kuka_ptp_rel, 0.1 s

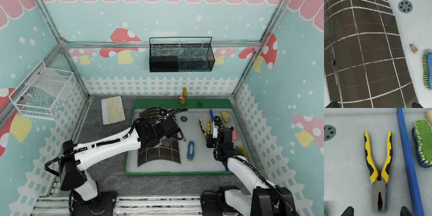R joints 4 63 25 -1 2 2, 316 -292 107, 77 -1 -64, -1 -100 0, 48. L joints -63 95 89 -58 -27 -43, 251 -5 223, 58 -12 -81, -20 -98 0, 72. Camera -126 -7 878, 64 0 -77, 2 -100 2

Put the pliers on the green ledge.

R: PTP_REL {A1 -0.10, A2 -0.05, A3 -0.01, A4 0.20, A5 -0.22, A6 -0.05}
R: GRIP(49.1)
